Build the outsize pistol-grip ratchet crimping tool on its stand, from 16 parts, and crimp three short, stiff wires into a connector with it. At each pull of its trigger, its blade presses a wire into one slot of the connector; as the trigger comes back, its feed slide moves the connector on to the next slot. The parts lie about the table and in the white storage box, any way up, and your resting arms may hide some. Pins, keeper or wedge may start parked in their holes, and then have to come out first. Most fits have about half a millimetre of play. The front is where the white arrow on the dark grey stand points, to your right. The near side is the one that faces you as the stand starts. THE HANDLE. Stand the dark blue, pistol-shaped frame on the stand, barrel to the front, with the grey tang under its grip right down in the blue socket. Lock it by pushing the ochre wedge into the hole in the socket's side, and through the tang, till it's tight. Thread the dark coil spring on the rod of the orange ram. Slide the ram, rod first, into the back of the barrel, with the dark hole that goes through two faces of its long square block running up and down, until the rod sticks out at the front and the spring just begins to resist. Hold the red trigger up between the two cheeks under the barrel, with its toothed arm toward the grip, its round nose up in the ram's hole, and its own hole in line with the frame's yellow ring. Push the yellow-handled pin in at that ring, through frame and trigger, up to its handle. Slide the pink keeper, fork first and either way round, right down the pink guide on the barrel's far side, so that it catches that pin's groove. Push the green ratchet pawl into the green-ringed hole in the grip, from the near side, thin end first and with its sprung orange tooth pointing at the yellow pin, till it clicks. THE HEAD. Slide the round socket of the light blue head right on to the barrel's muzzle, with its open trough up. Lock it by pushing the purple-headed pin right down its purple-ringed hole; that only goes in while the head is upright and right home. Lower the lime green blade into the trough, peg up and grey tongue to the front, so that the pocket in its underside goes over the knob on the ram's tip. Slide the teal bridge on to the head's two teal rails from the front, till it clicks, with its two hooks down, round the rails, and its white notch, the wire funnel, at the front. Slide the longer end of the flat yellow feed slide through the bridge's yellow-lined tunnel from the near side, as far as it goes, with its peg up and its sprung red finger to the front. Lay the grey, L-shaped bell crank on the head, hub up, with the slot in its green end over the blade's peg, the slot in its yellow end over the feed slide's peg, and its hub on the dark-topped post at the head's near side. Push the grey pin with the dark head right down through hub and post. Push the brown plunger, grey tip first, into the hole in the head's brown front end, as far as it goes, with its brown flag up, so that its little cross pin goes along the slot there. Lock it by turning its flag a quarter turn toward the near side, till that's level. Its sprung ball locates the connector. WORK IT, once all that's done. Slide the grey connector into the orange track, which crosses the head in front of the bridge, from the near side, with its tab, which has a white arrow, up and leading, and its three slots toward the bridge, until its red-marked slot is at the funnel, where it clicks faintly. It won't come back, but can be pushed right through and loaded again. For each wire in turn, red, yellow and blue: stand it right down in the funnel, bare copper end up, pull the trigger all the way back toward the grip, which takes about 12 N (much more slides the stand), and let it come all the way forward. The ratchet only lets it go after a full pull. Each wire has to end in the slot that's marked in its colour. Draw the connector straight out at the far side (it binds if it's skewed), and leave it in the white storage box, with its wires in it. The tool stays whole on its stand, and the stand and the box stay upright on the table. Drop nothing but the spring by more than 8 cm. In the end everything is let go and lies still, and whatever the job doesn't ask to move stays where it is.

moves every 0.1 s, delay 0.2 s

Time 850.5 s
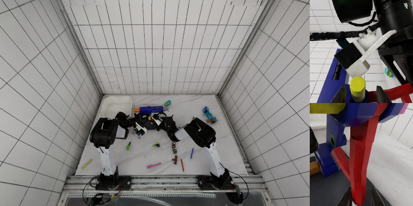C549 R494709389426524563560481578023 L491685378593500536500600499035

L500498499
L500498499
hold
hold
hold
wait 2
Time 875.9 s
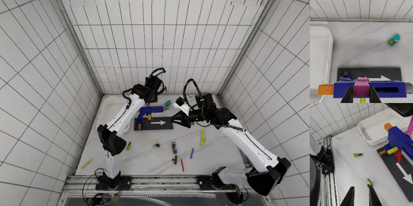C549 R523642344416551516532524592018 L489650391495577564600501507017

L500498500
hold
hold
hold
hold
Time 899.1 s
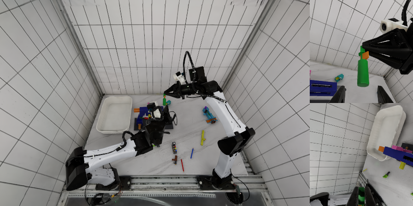C549 R514626377412542519546585526008 L512631358521500598587454481038

R500503501 L499499500
R500503501 L499499499
R500503501
R500502501
R500502501
R500502501
R500502501
R500502501
R500502501
R500502501
R500502501
R500502501
R500502501
R500502501 L503499507
L505499512
L507498515
L509497514500501499500
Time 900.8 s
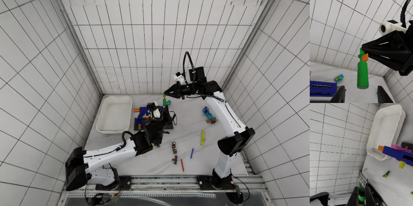C549 R515626377412543519547585525008 L511631359521500598587454482038

L509495513
L507494512
L507494513
L507494513501500498500
L508495513
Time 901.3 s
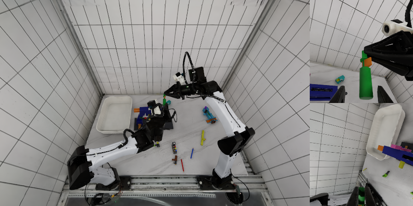C549 R515626377412543519547585525007 L512632363520501598587455482038

L507494512
L506494510
L506494507
L506494505
L506494505
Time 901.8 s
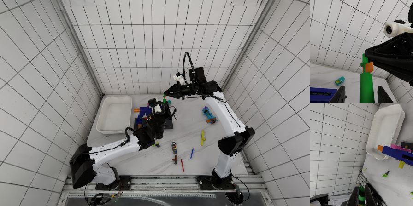C549 R515627377412543519547585525007 L512632365520501598587454483038

L506495505
L506495505
L504496504
L502498503
L501498501
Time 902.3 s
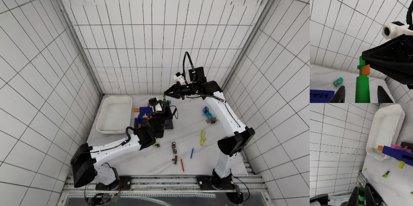C549 R515627377412543519547585525007 L513631366520500598587454482038

hold
hold
hold
hold
L500501500499500500463
L500501500499500500463
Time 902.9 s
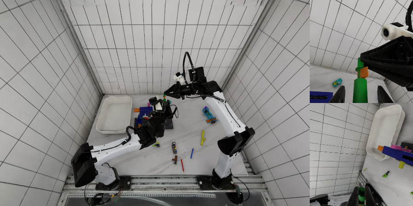C549 R515626377412543519547585525007 L513630367520500598587454482027

L500501500499500500485
L501500500500500500486
L501500500500500500486
hold
R500500500500500500516
R500500500500500500516
R500500500500500500513
hold
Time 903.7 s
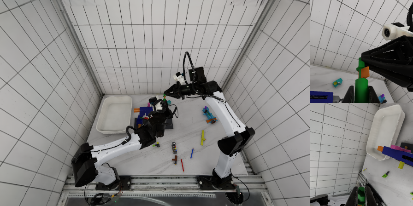C549 R515626378412543519547585525022 L514630367520500598587453483015

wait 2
R507497497
R513496495499500500500
R517494492498499500500
R516494491
R520486490500499501500
R523479490502500501500
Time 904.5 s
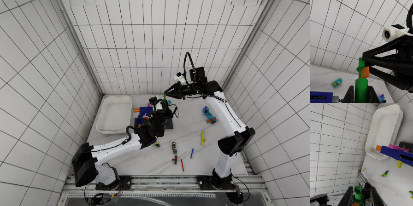C549 R517628378412545519548585523022 L514630367520500598587453483015

R520477490502500502500
R513479489503499502500
R506484487502498502500
R504486487502498502500
R504485488502498502500
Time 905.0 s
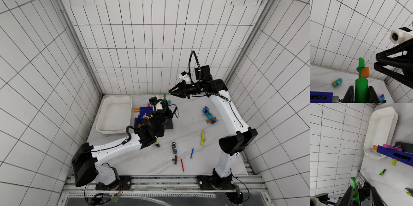C549 R522626378413545520549584523022 L514630367520500598587453483016

R503485488502498502500
R504486490
R503487493
R502490496
R501496499
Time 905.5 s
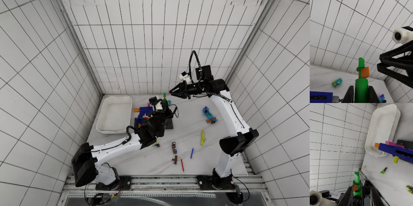C549 R523623376412543519547585525022 L514630367520500598587453483016

hold
R500503502
R500503502
R500503502
R500503502
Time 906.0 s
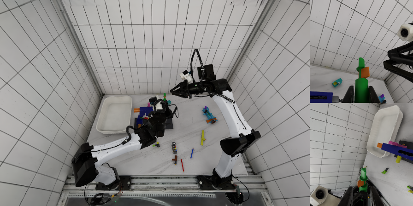C549 R523622375412543519546585525022 L514631367520500598587453483016

R500503502
R499503502
R499503502
R499503502
R499503502
R499503502
R499503502 L491510493499500502490
R499503502 L482521486497499504490
R499503502 L478523483497498505490
R499503502 L475522486497497505490
R500502502 L474525491497497505490
R500502501 L472533495496496507490
R500502501 L480524498497497506490
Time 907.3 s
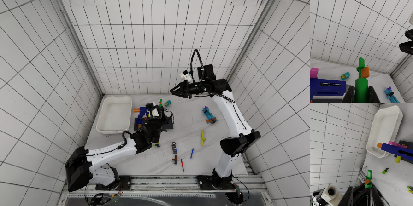C549 R523622375412543519546585525022 L507641362519505598590458485016

L478523500497496506490
L476525501497496506490
L472532500496496507490
L479522501498497505490
L482521501498498505490
